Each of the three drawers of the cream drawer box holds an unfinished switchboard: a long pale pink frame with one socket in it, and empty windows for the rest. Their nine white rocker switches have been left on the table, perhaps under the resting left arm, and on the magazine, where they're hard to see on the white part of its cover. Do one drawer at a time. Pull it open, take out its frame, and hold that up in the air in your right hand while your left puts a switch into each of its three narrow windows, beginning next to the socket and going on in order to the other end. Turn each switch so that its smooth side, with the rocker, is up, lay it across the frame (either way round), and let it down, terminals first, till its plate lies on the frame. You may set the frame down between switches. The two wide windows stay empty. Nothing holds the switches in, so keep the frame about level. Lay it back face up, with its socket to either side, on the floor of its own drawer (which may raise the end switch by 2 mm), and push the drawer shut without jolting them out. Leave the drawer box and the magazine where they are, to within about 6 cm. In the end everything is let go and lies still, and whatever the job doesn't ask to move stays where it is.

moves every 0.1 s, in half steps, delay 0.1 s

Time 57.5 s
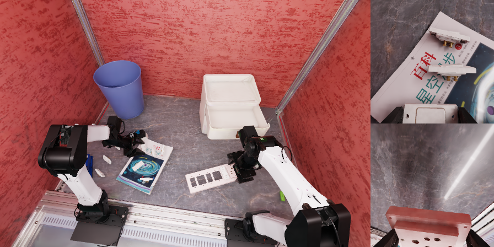C551 R556677326484599505527510404069 L451698366569571514521499402056

L500498500500500500460
L500480502502500502490
L501462506502502504490
L518438486497502510490
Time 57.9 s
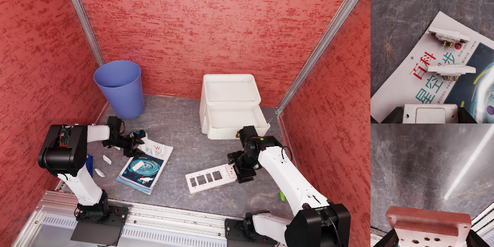C551 R556677326484599505527510404069 L451698365569572513521497402056

L534418468494502517490
L548418450492498519490
L547432442490492519490
L542452445488484520490
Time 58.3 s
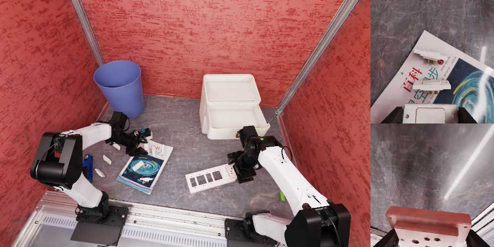C551 R556677326484599505527510404069 L459686359563577509517498401056

L540460445488480520490
L539464443490476519490
L538464445490474517490
L538462449496476515490
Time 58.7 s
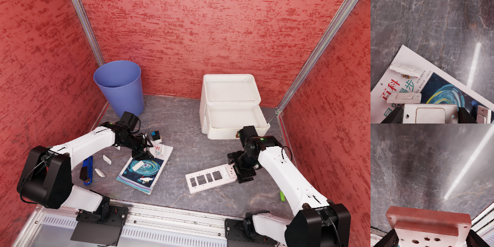C551 R556677326484599505527510404069 L468680348556583508521495402056

L539460453499478510490
L541456457505480507490
L527462477506482503490
L530460480508484499490
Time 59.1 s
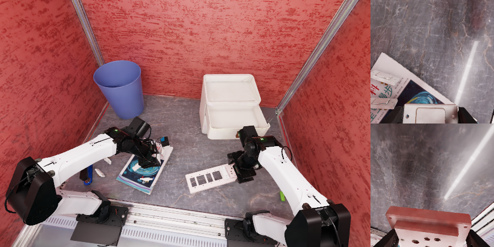C551 R556677326484599505527510404069 L476675338551586508524495403056

L538454479510484497490
L551444470513488494490
L542446481513490492490
L543442487513488488490
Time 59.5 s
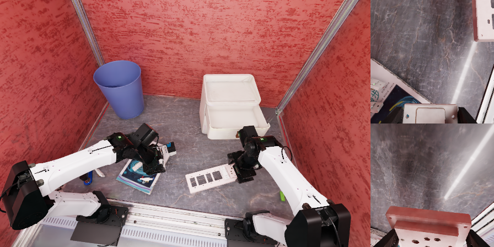C551 R556677326484599505527510404069 L483672330550586510525497403056

L546440482512488486490
L553438473514490484490
L565428474513492478490
L571424485515490472490
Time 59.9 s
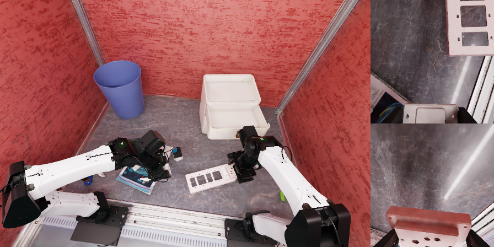C551 R556677326484599505527510404069 L489668323551585512525498403056

L581418490514490466490
L570428498514490468490
L579432505512492468490
L590436511512494468490
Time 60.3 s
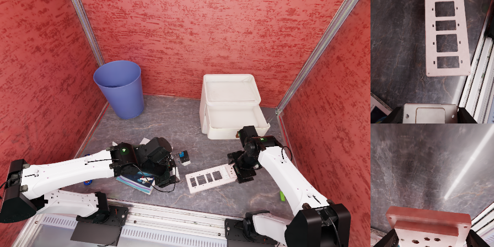C551 R556677326484599505527510404069 L497663318558580514525498403056

L604436512514496466490
L588442514512496468490
L587454518511494473490
L589464523507492477490
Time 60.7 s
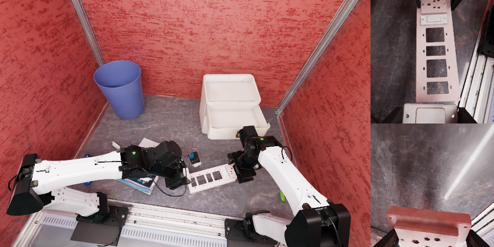C551 R556677326484599505527510404069 L508661317564576515524498403056

L589478523506494481490
L581488522504494483490
L567488522506494483490
L561486521506494483490
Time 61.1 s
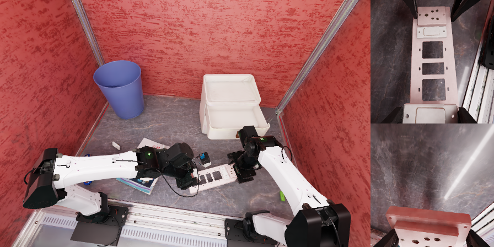C551 R556677326484599505527510404069 L517665318563576514525497403056

L559480521508494483490
L557476521508494483490
L547468521508496483490
L543468521508496483490
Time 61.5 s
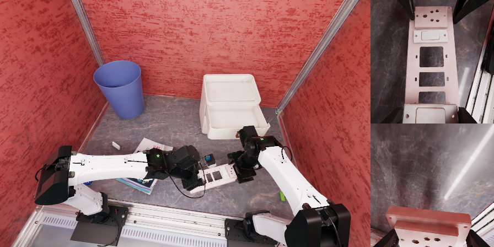C551 R556677326484599505527510404069 L522669318563576514526497403056

L541470519508496483490
L543474519508496483490
L541476519508496485490
L540476517508496485490
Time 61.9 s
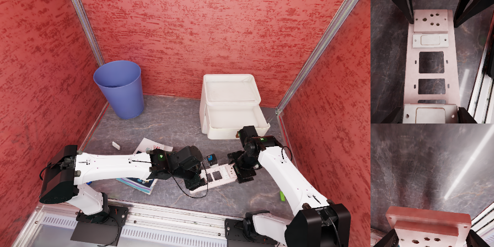C551 R556677326484599505527510404069 L524670319564576514526497403056

L541474519508496485490
L538472518508496483490
L534468518508496483490
L530464517508496485490
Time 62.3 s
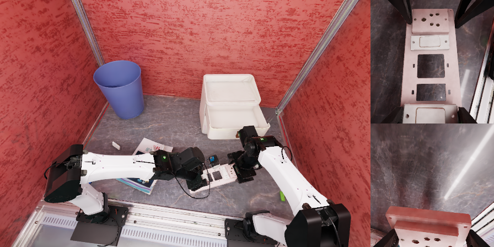C551 R556677326484599505527510404069 L526671319564575515526497404056

L526466517506496485490
L526468515507496487490
L522472513507498487490
L515480510505498491490
